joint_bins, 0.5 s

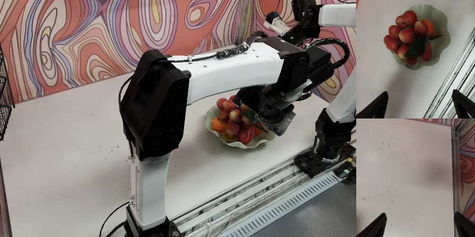R joints -20 81 61 -32 -13 -25, 367 -399 166, 65 0 -76, 13 -99 11, 94. L joints -91 95 90 -68 -33 -20, 83 -55 209, 52 -25 -81, -81 -46 -38, 86. Camera -301 385 659, 66 -38 -64, -50 -87 1

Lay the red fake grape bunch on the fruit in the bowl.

128 128 128 128 128 128 254 117 106 103 130 126 124 255
